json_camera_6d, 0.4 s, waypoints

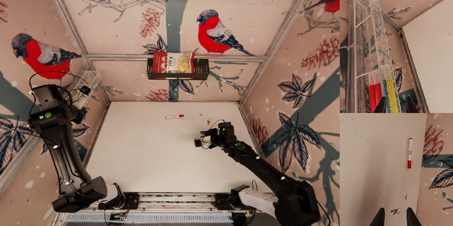R 193 129 813, -47 -10 88, -12 -98 -18, 27. L -415 -17 626, -26 -14 96, 80 52 30, 23. Camera 874, 1 -64 -77
{"right": {"position": [0.193, 0.129, 0.813], "rotation": [-0.875, 0.187, -0.446, -0.118, -0.977, -0.179], "gripper": 0.027}, "left": {"position": [-0.415, -0.017, 0.626], "rotation": [0.538, -0.843, 0.028, 0.801, 0.521, 0.295], "gripper": 0.023}}

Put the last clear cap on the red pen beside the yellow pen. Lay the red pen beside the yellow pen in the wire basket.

{"right": {"position": [0.193, 0.129, 0.813], "rotation": [-0.875, 0.187, -0.447, -0.118, -0.977, -0.178], "gripper": 0.027}, "left": {"position": [-0.396, -0.036, 0.618], "rotation": [0.591, -0.804, -0.062, 0.779, 0.549, 0.302], "gripper": 0.022}}
